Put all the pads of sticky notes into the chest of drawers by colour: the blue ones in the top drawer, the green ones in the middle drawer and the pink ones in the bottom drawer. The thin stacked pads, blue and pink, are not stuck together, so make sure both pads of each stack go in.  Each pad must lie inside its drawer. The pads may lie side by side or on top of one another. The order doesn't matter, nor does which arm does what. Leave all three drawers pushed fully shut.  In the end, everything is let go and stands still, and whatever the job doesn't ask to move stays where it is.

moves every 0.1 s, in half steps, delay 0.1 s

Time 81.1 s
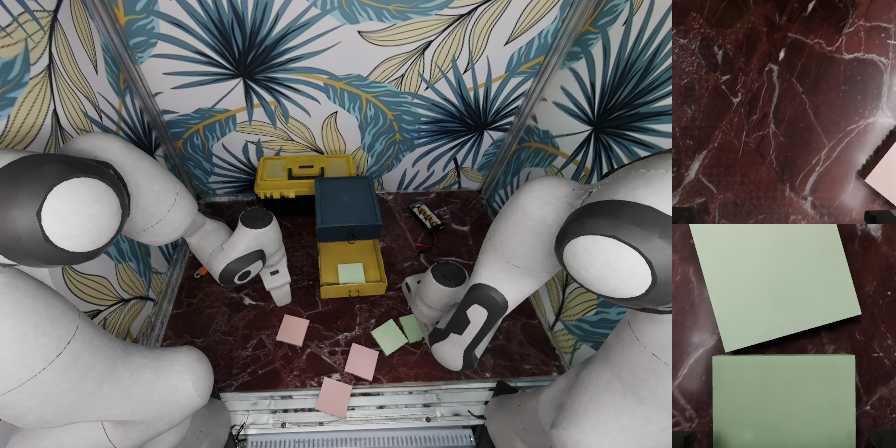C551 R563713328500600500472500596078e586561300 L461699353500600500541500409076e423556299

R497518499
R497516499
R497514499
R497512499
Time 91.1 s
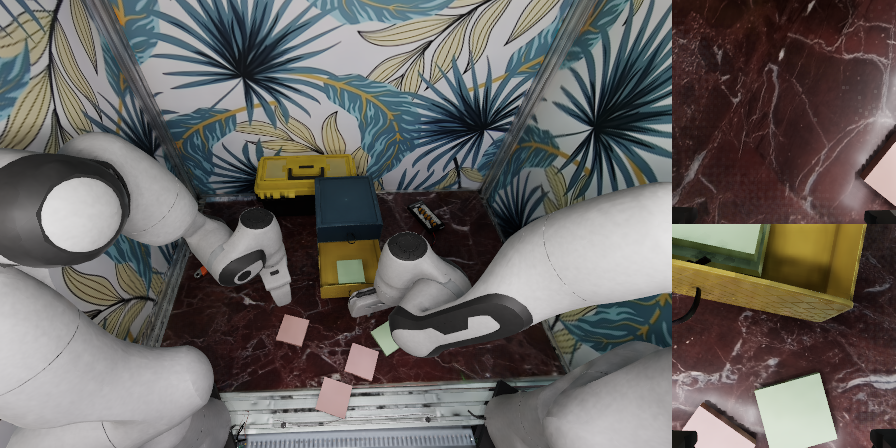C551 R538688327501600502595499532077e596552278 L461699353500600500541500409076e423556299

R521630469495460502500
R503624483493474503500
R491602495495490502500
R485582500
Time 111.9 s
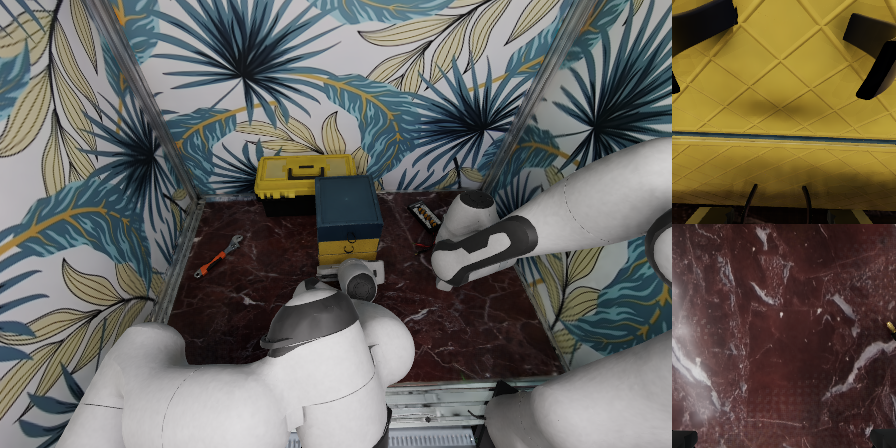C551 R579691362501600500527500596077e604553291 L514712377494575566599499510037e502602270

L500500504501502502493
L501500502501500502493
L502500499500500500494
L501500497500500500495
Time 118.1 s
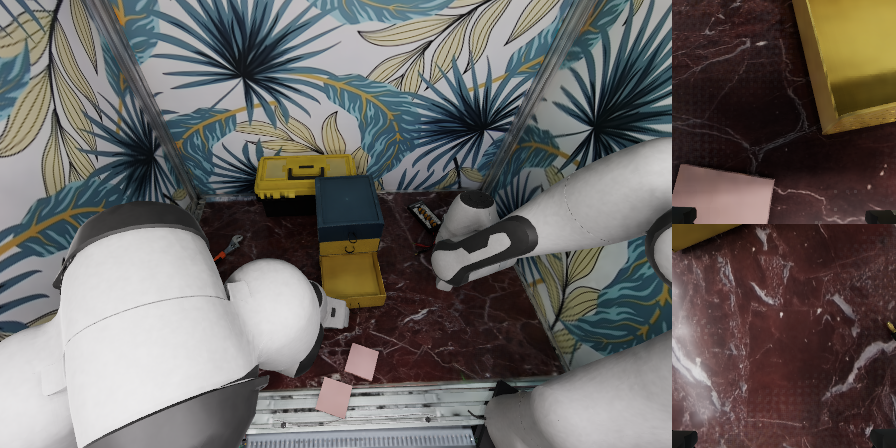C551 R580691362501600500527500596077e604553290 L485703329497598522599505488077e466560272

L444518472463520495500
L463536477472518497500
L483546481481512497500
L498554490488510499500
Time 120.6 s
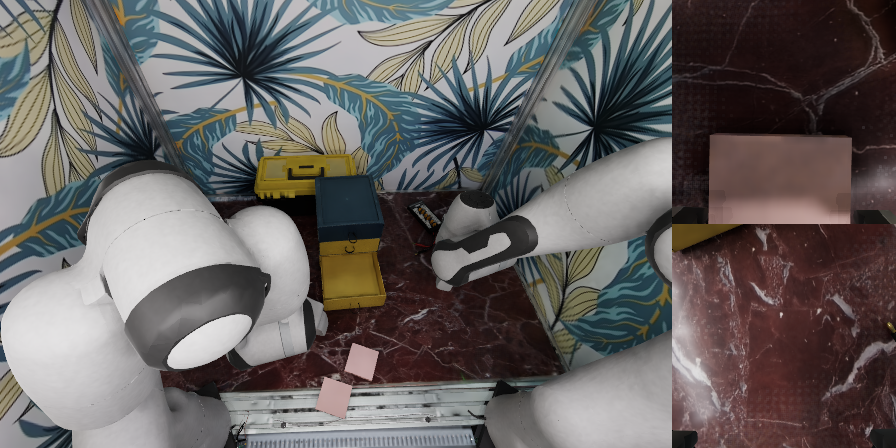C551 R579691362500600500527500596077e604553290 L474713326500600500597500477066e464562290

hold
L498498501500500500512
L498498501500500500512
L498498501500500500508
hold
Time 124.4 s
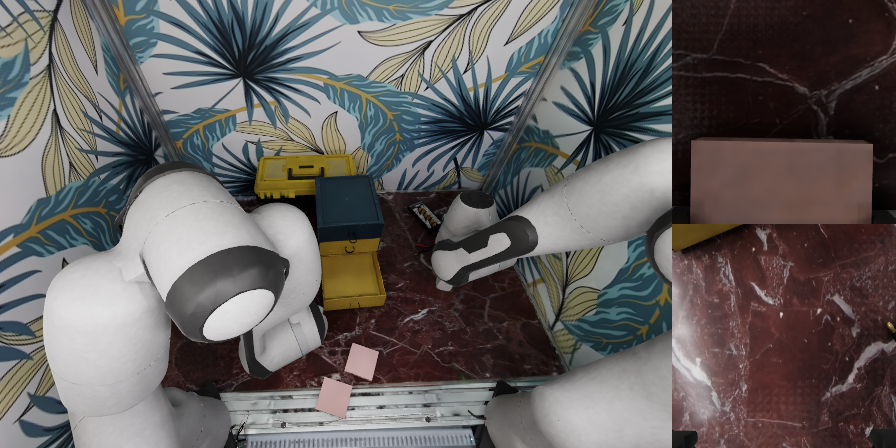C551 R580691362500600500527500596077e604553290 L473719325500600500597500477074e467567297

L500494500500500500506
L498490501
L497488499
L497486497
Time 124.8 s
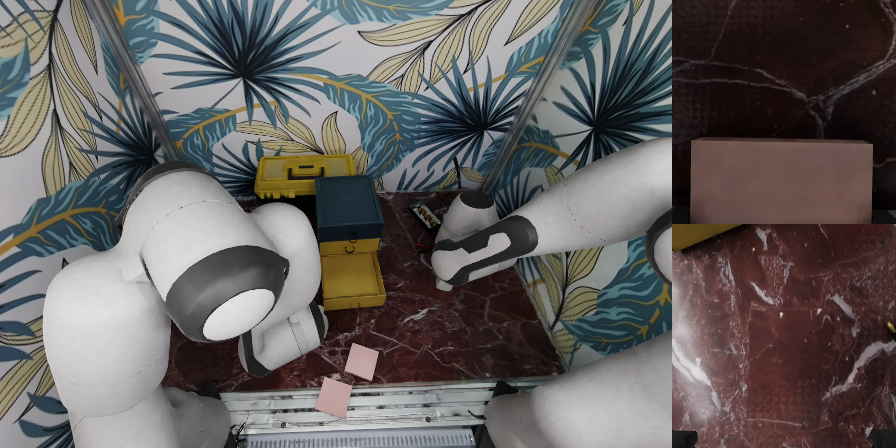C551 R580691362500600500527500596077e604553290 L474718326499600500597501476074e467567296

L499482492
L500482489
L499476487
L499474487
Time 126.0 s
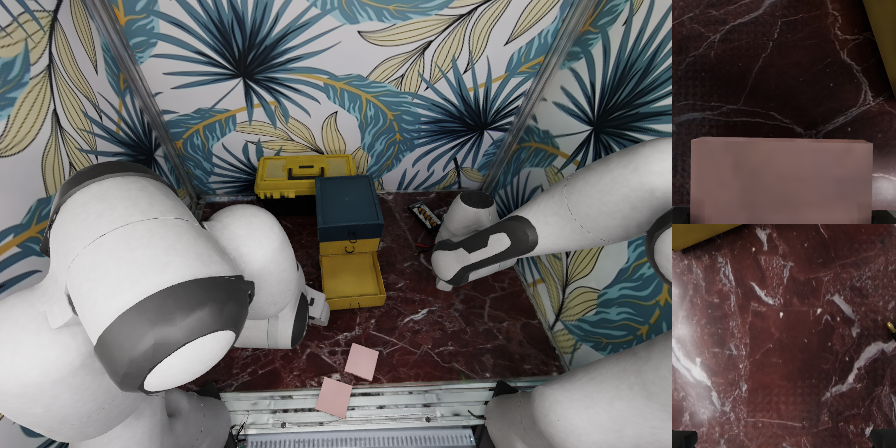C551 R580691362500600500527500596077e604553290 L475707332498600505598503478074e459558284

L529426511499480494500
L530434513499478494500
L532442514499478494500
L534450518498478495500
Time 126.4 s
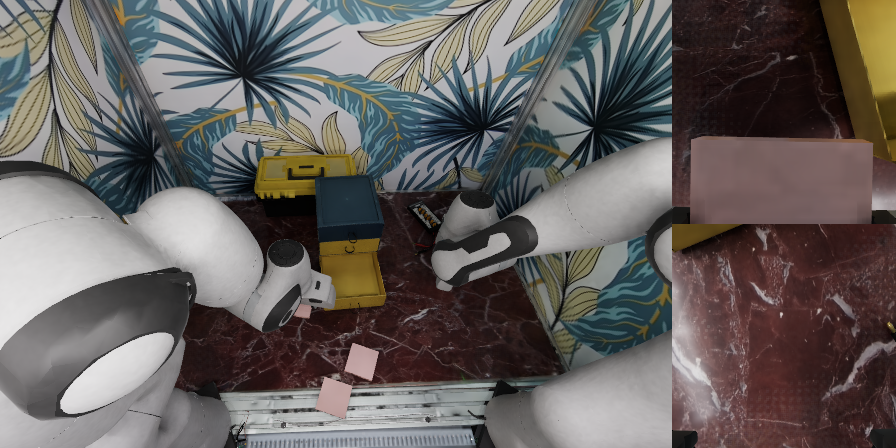C551 R580691362500600500527500596077e604553290 L478697337499600509599503485074e449553279

L549450531498478496500
L561446548499478498500
L574450559502480499500
L582458562503482501500
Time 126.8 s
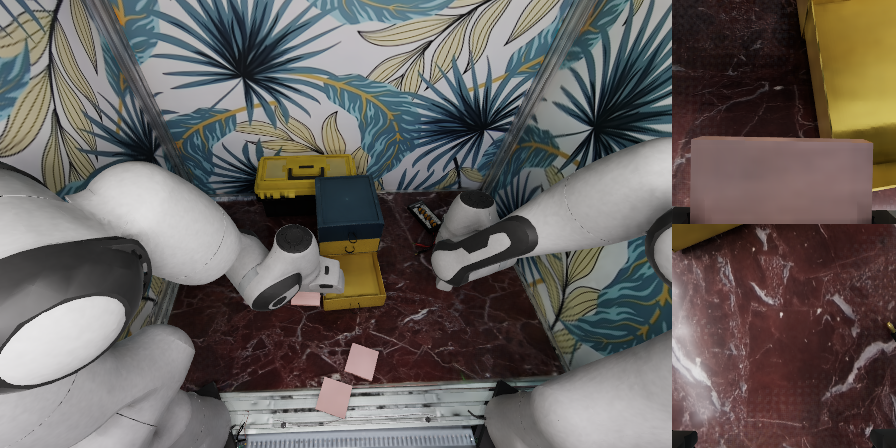C551 R580691362500600500527500596077e604553290 L486688343501599511600499496074e440551281

L602472566502484504500e629528456
L618488573503490507500e660546457
L618508568503494512500
L609526563501496513500
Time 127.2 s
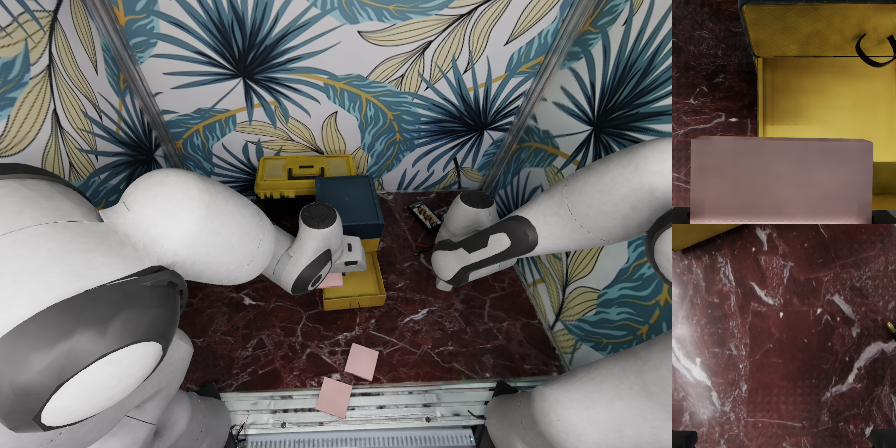C551 R580691362500600500527500596077e604553290 L501682352504599513600495506074e450554277

L582548542499496512500
L562560525495496509500
L535580515494496507500
L521594513494498505500
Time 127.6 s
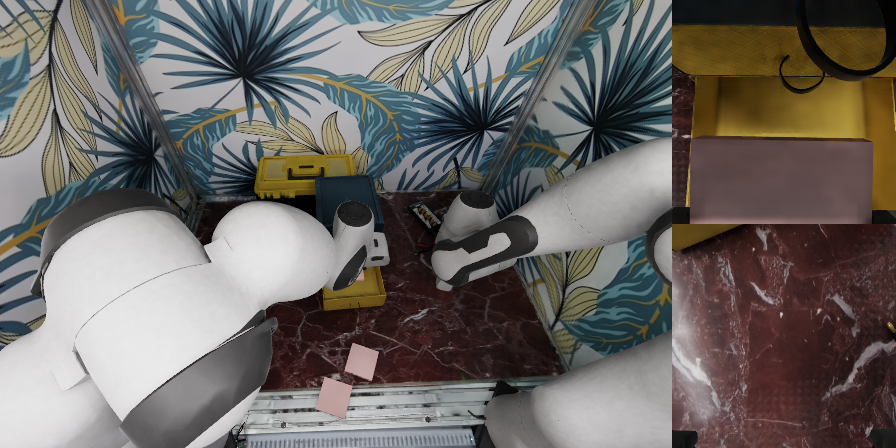C551 R580691362500600500527500596077e604553290 L514686357500599514600498509074e467561276

L509598516
L504598520
L505594522
L507592521
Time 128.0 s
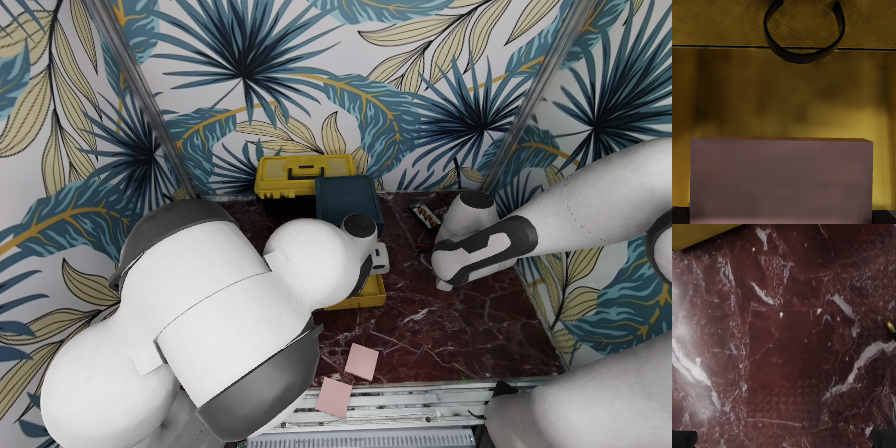C551 R580691362500600500527500596077e604553290 L514699358498599512599501511074e477569279

L509576520
L510562517
L511542515
L511524510
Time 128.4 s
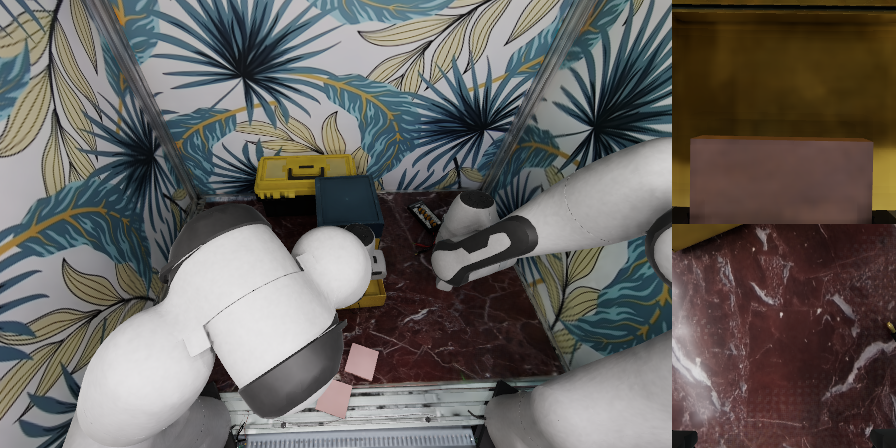C551 R580691362500600500527500596077e604553290 L514708359497599512599502511074e482575283

L510514509500502496514
L510508507500502496505
L507506506
L506506504
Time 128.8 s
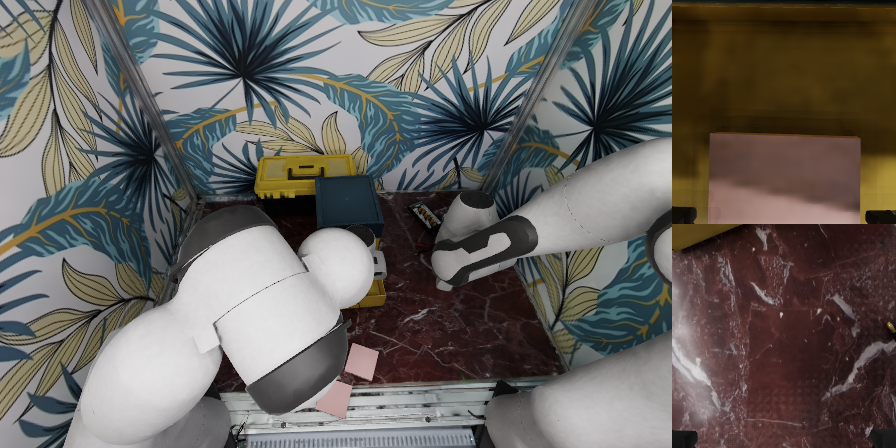C551 R580691362500600500527500596077e604553290 L515710360497599513599501510077e484576284

L503500503
L503496501
L503496501
L503496501
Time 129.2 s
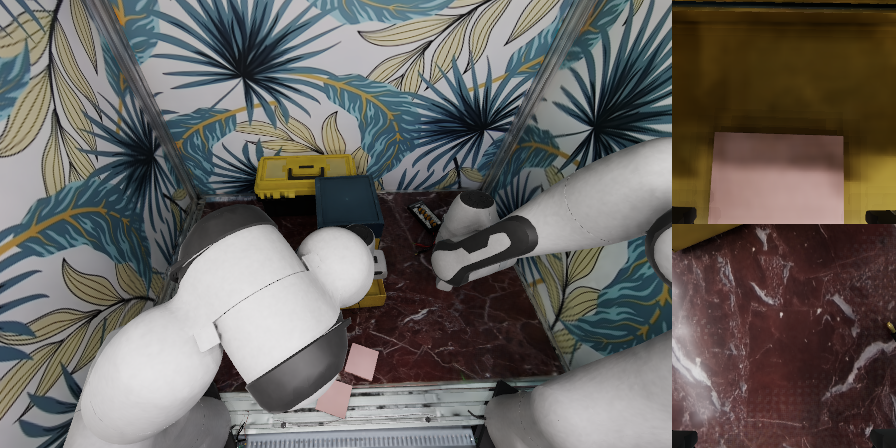C551 R580691362500600500527500596077e604553290 L515710361499599512600500510077e484576284

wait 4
L498484496
L498472495
L500438489
L500410480
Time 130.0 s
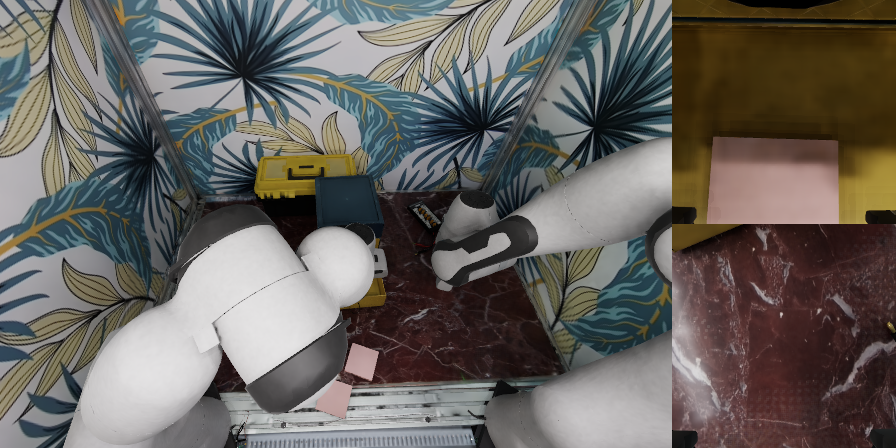C551 R580691362500600500527500596077e604553290 L516708362499599513600500510077e483575283

L500390465496502502489
L497380449494500501489
L499402424492504501500
L501428403489506500507
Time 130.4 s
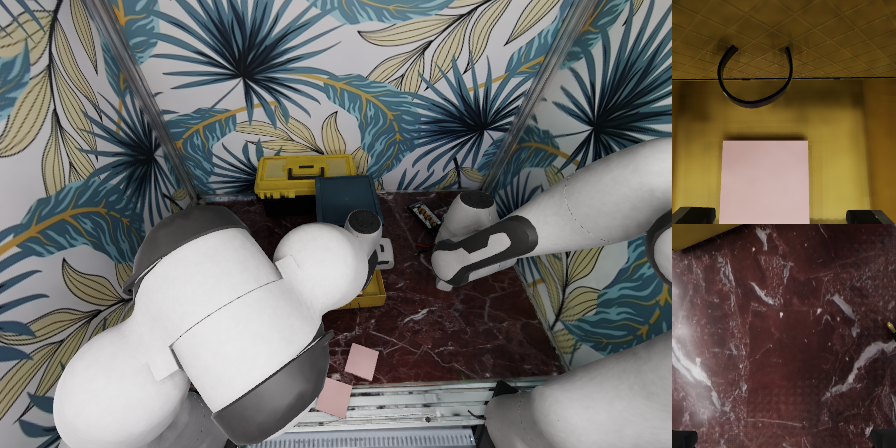C551 R580691362500600500527500596077e604553290 L518694361500599515600499506063e477569277

L498468363486512502500
L496496333486518502500
L479518306486522504512
L467526293486526504512
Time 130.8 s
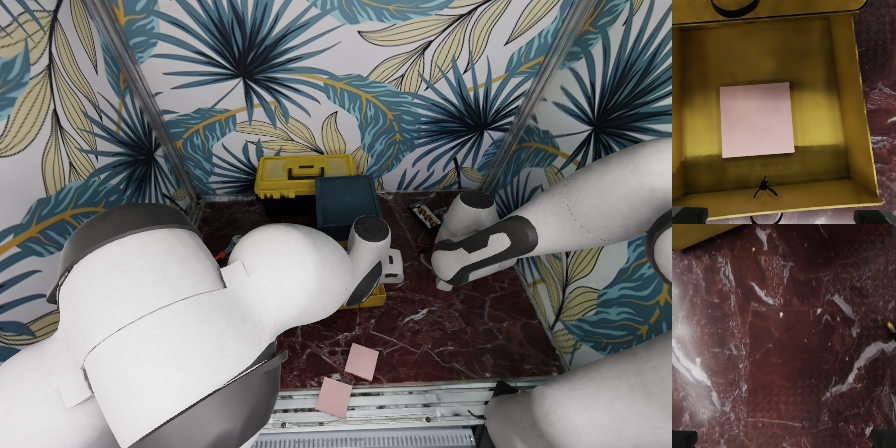C551 R580691362500600500527500596077e604553290 L521688344501599510600499498069e468561271

L450532290487526501507
L438532291489524500500
L427534301488522499500
L421536307490520498500
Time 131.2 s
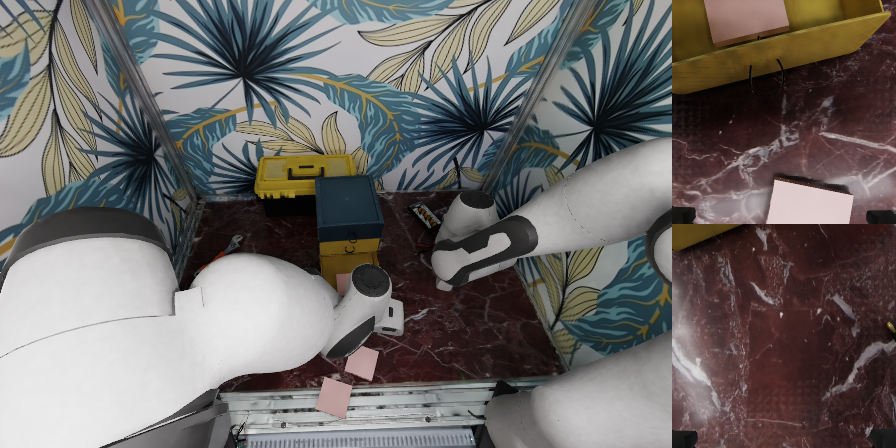C551 R580691362500600500527500596077e604553290 L517694315499600506598502483078e461557265

L425540336490516498500
L431542360493512499500
L445550395495508498500
L454556426496508500500
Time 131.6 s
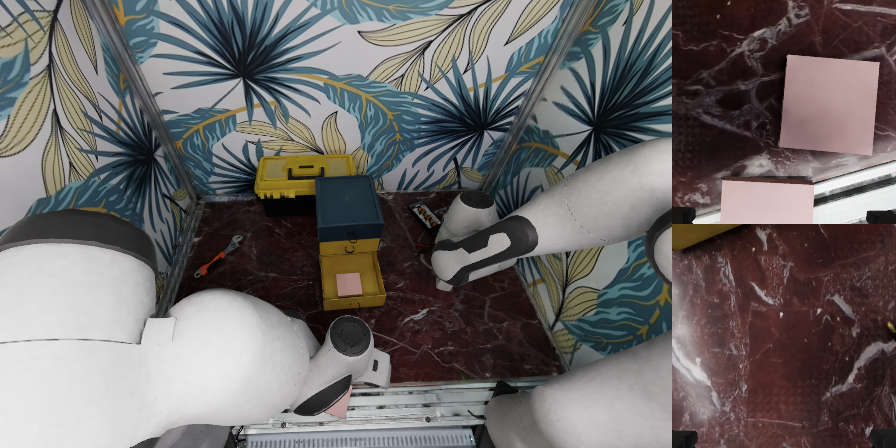C551 R580691362500600500527500596077e604553290 L509700291500600501597500474078e457555262

L466562463
L476566486
L489558500
L499550503e565536524
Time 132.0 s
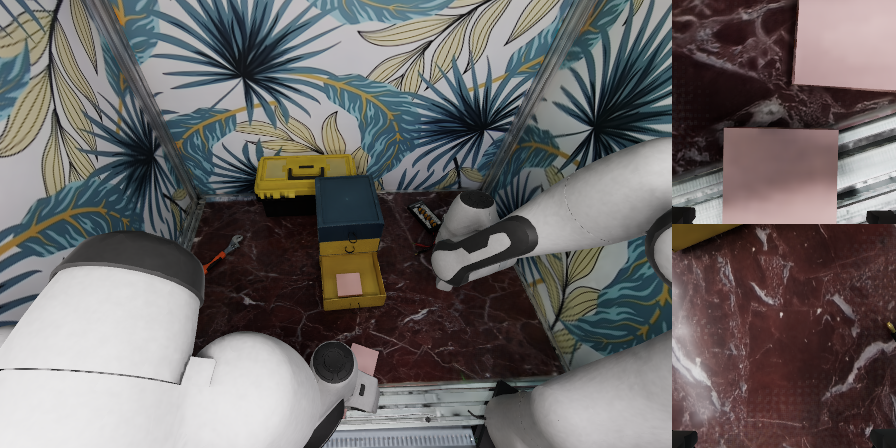C551 R580691362500600500527500596077e604553290 L503708283501600499596499472078e463558261

L506534504e545526522
L506522504
L503512503
L503506501
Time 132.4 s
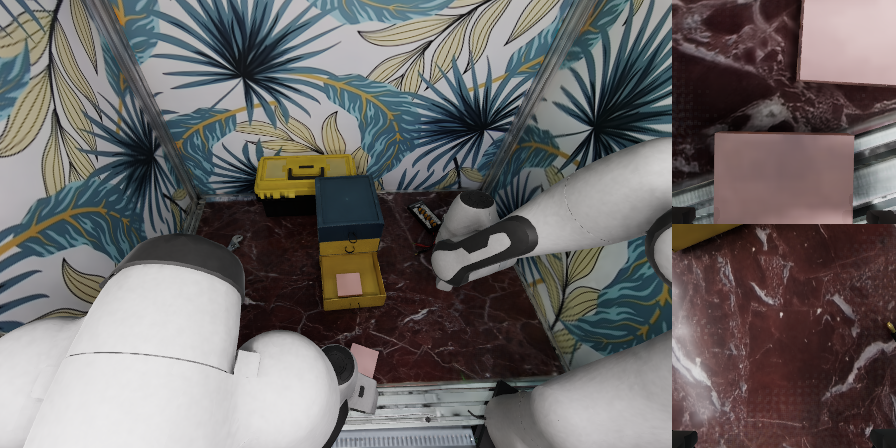C551 R580691362500600500527500596077e604553290 L503713283500600499596500472078e469561263

hold
hold
hold
hold
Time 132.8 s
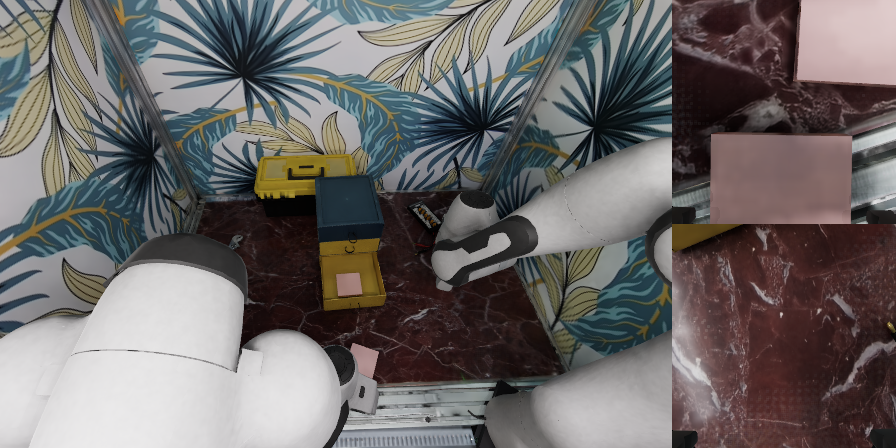C551 R580691362500600500527500596077e604553290 L503713283500600499596500472078e470562263

hold
hold
hold
hold
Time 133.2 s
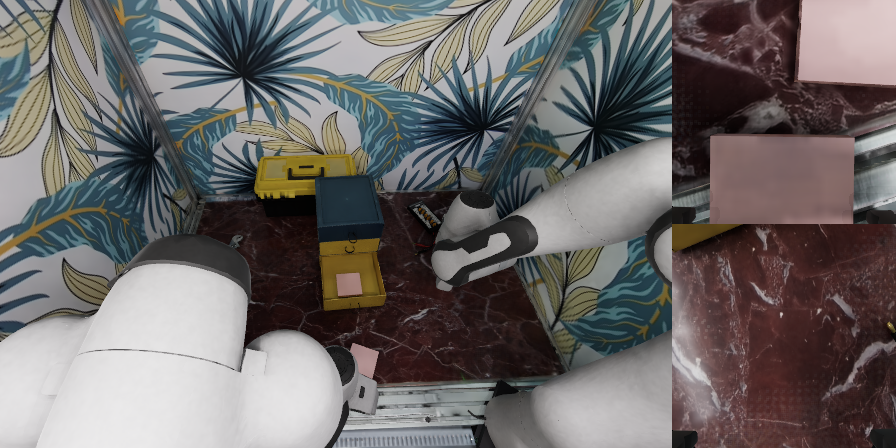C551 R580691362500600500527500596077e604553290 L503713283500600500596500472078e471562263

hold
L500502500
L500506500500498500500
L500510500
L500512500
L500512500
L500512500
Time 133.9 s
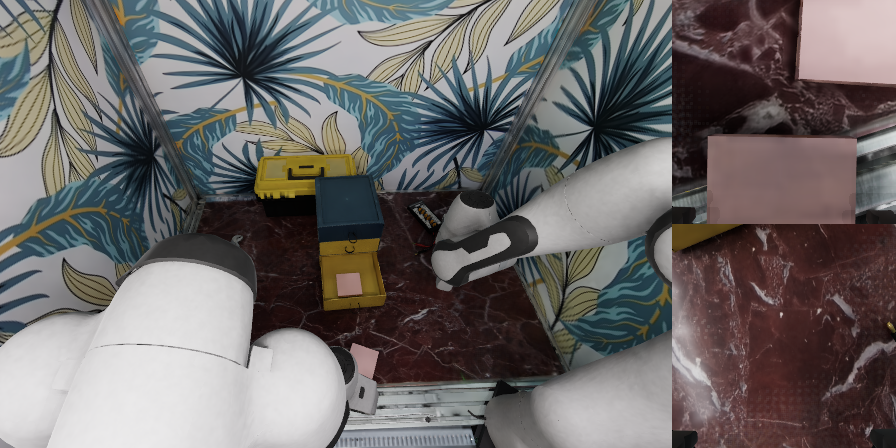C551 R580691362500600500527500596077e604553290 L503714283500600500596500472078e472563264

L500508500
L500504500
hold
hold
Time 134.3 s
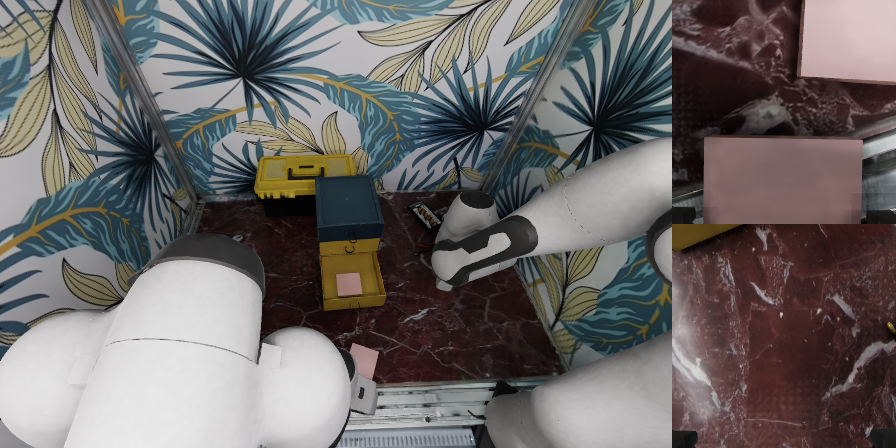C551 R580691362500600500527500596077e604553290 L503715283499600500596500472078e473564265

hold
hold
L500502500
L500504500
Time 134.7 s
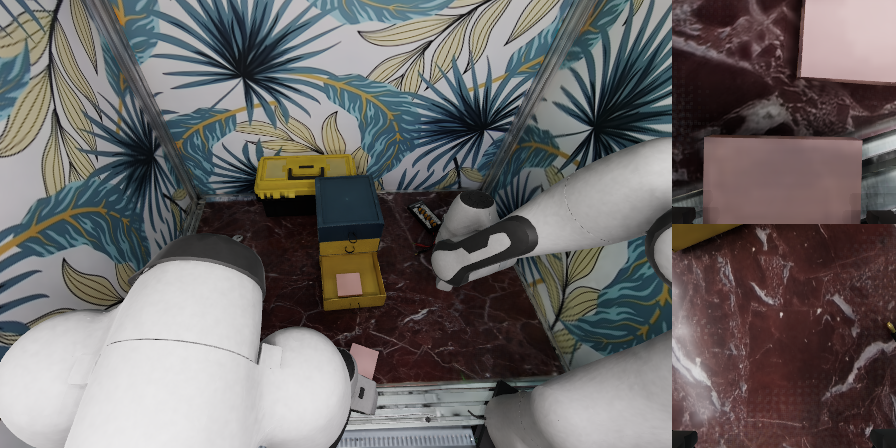C551 R580691362500600500527500596077e604553290 L503715283500600500596500472078e473564265

L500506500
L501508502
L501508502
L501510502
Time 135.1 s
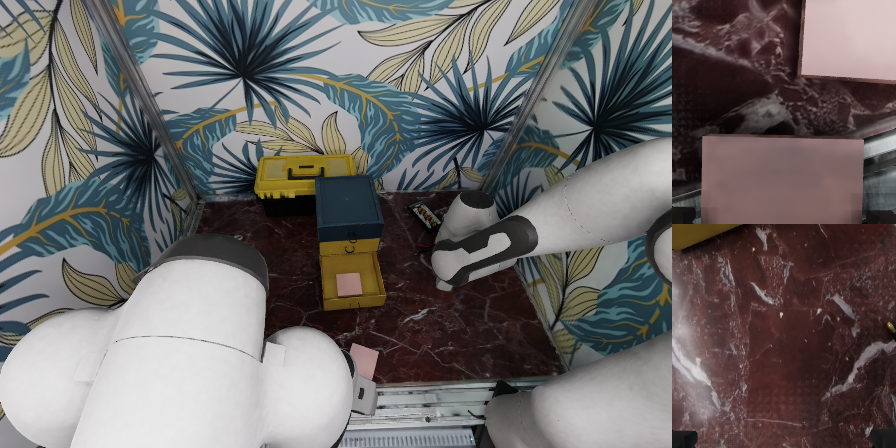C551 R580691362500600500527500596077e604553290 L503716283500600500596500472078e474565266

L501510502
L501510502
L501508502
L501506502
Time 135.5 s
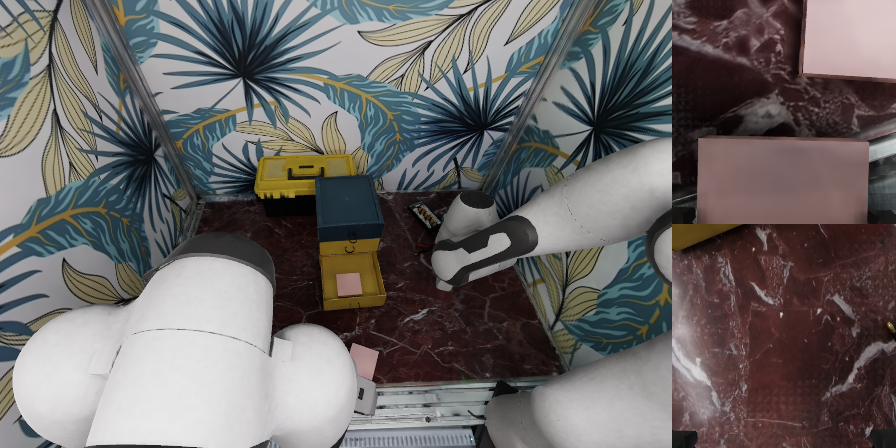C551 R580691362500600500527500596077e604553290 L503717283500600500596500472078e475566267

L502504499
hold
L502502499502500499492
L501500502502500499492
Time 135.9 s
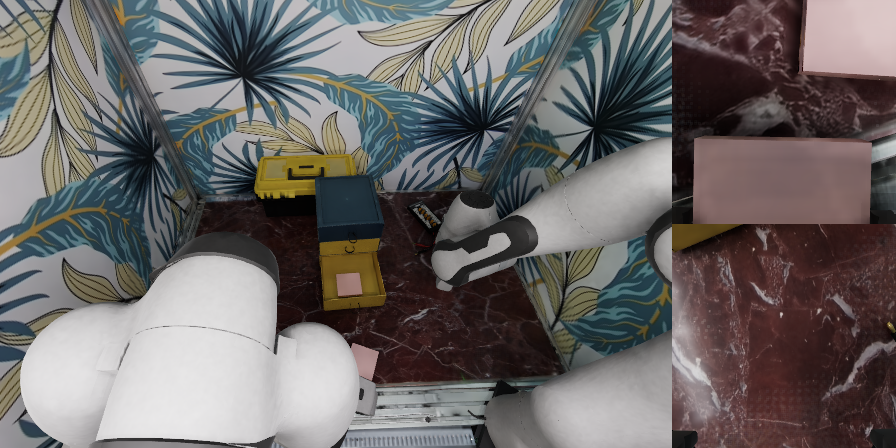C551 R580691362500600500527500596077e604553290 L503718283500600500596500472076e476566268

hold
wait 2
L500494500500500500507
L500488500
L500476500
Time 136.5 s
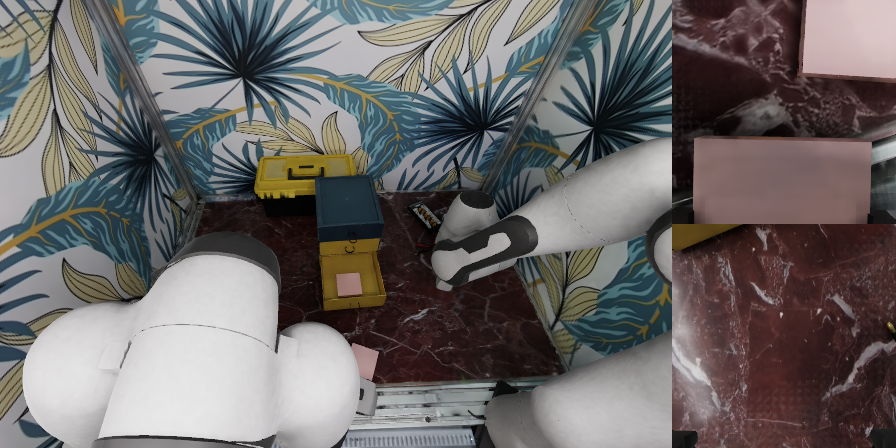C551 R580691362500600500527500596077e604553290 L503718283500600500596500472073e476566268

L500466500
L500450496
L497438493
L498424501496496500500
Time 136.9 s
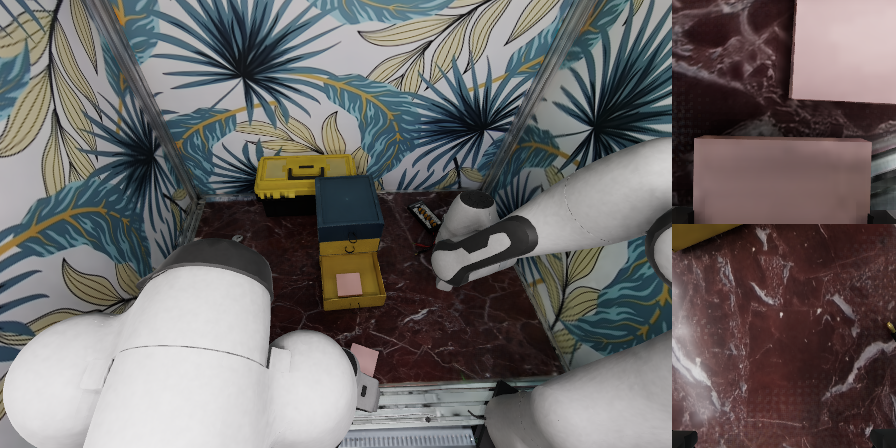C551 R580691362500600500527500596077e604553290 L505715286500600503596501471073e474565264

L498416510494494501500
L506416532494488501500
L511422550494486501500
L520430581494480501500
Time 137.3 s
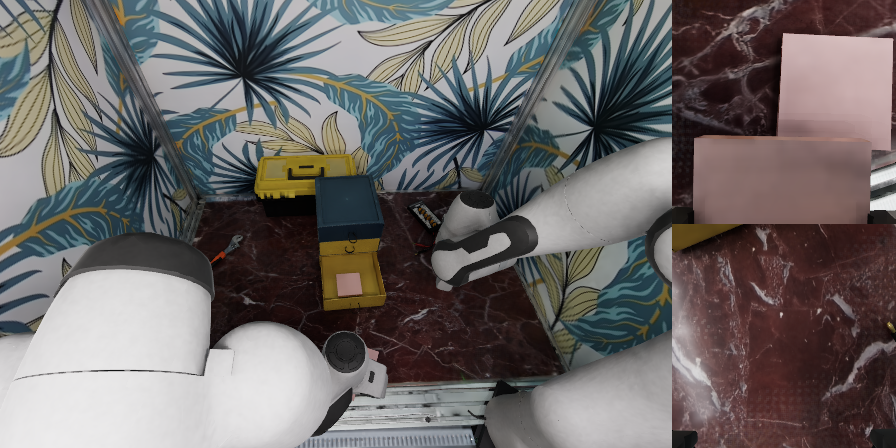C551 R580691362500600500527500596077e604553290 L509705293502600505596500472073e465559261

L530438607495478502500
L536444631497474503500
L540448644499472503500
L534454656502470504500
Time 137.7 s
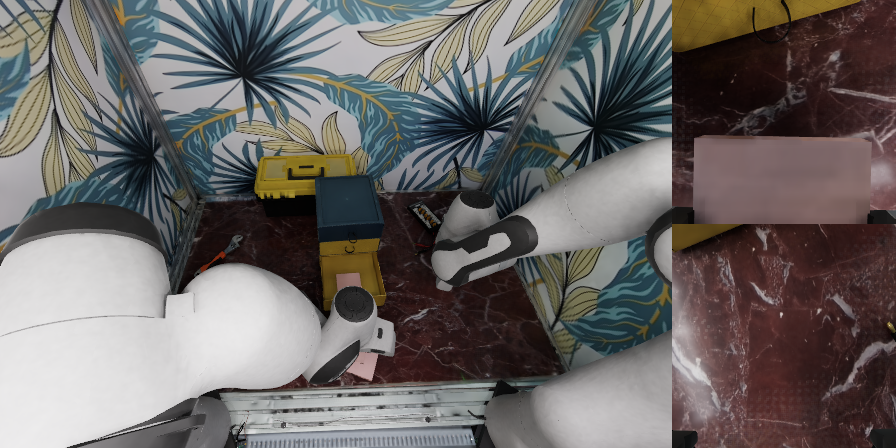C551 R580691362500600500527500596077e604553290 L515696312504600506598497481073e459556266

L527460663503470507500
L511470663504472509500
L501476659505474511500
L488492635505478511500
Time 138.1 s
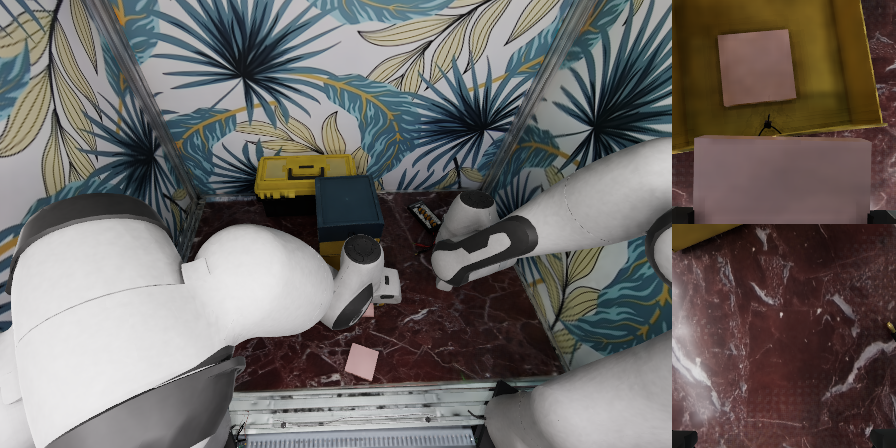C551 R580691362500600500527500596077e604553290 L519689334505599509600495495073e462557270

L480504612502480510500
L478532580500484509500
L482556554499488507500
L491566528496492506500
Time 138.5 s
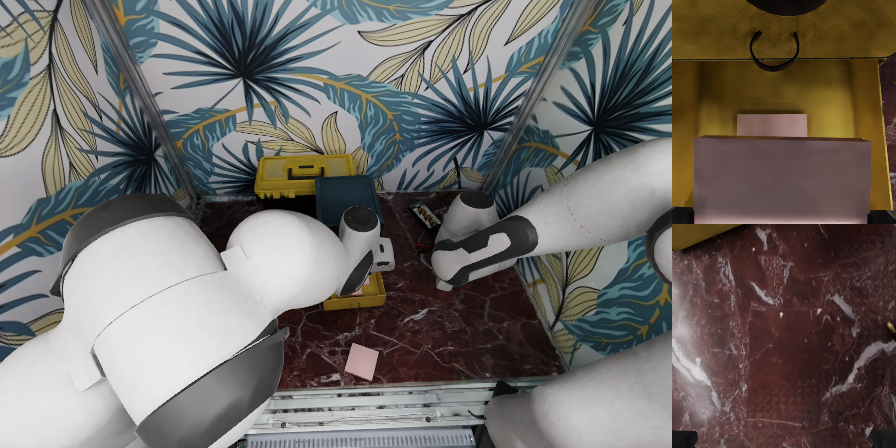C551 R580691362500600500527500596077e604553290 L517688356502599514600497507073e470563275

L495566513496496506500
L501556506
L504546505
L504538505
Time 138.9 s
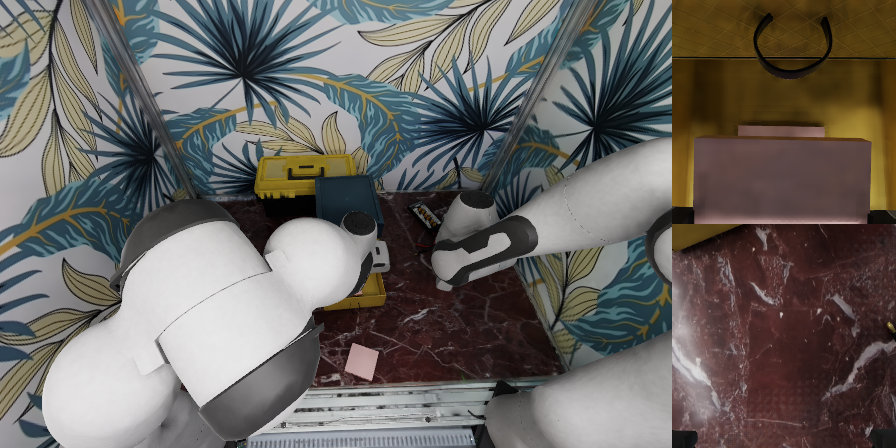C551 R580691362500600500527500596077e604553290 L515698359499599512600500509073e477568279

L503534503
L502534504
L502534504
L502538504
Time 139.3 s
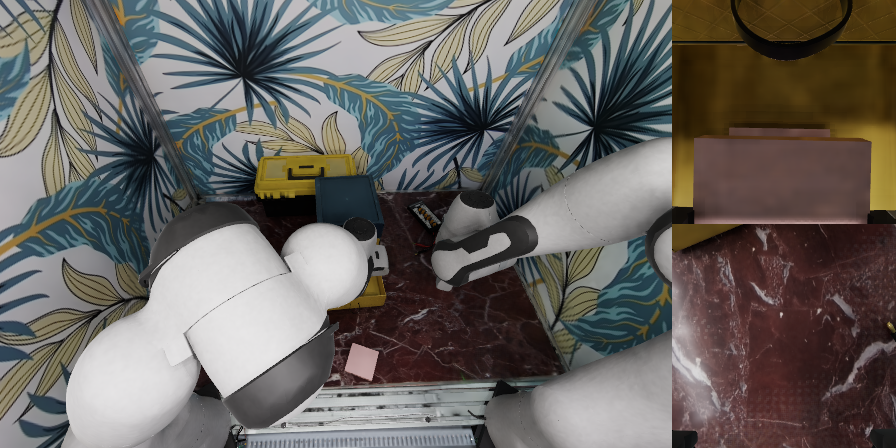C551 R580691362500600500527500596077e604553290 L515703360499599512600500509073e480572281

L502542505
L502538505
L502534505
L503522503
